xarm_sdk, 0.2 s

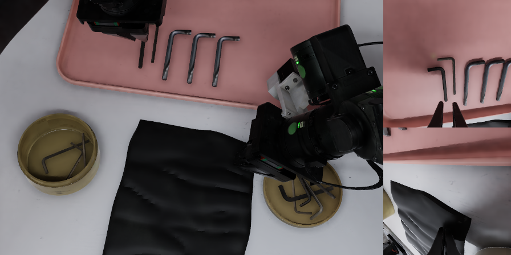R 291 -85 18, 10 58 -81, -16 -79 -59, 0. L 459 52 54, 10 -17 -98, -14 -98 16, 10. Camera 3 1 701, 44 -3 -90, -1 -100 3
right.set_servo_cartesian([290.7, -85.0, 17.6, -144.1, 0.7, -10.8])
right.set_gripper_position(0)
left.set_servo_cartesian([459.1, 51.8, 54.5, 170.8, -7.1, -7.1])
left.set_gripper_position(94)

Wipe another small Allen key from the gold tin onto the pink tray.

right.set_servo_cartesian([288.4, -89.3, 13.8, -145.6, 1.1, -10.8])
left.set_servo_cartesian([440.1, 62.2, 91.3, 171.9, -5.7, -12.0])
left.set_gripper_position(91)
